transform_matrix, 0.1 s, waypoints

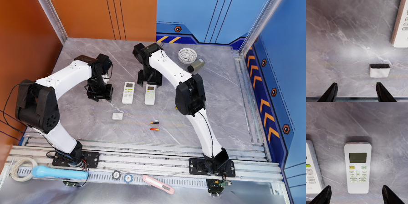R 379 -4 83, 7 -1 -100, -1 -100 1, 74. L 270 215 93, -3 0 -100, 0 -100 0, 57. Camera -162 -40 842, 50 2 -86, 6 -100 1
right matrix: 0.998 -0.008 0.068 0.379 -0.007 -1.000 -0.007 -0.004 0.068 0.007 -0.998 0.083; gripper: 0.074
left matrix: 1.000 -0.001 -0.026 0.270 -0.001 -1.000 -0.001 0.215 -0.026 0.001 -1.000 0.093; gripper: 0.057

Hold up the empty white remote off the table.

right matrix: 0.998 -0.007 0.063 0.379 -0.007 -1.000 -0.010 -0.004 0.063 0.009 -0.998 0.063; gripper: 0.075
left matrix: 1.000 0.005 -0.020 0.270 0.005 -1.000 -0.008 0.216 -0.020 0.008 -1.000 0.093; gripper: 0.056
